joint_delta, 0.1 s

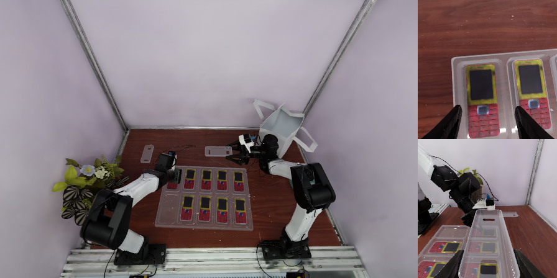R joints 11 104 54 51 -78 2, 364 -73 232, 3 100 -1, 100 -4 -2, 54. L joints -18 86 45 -14 -2 -8, 343 197 71, 54 -14 -83, -18 -98 5, 63. Camera -127 56 903, 65 -5 -76, -4 -100 3

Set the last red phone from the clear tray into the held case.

R500500500500500500459 L495526500520469472499
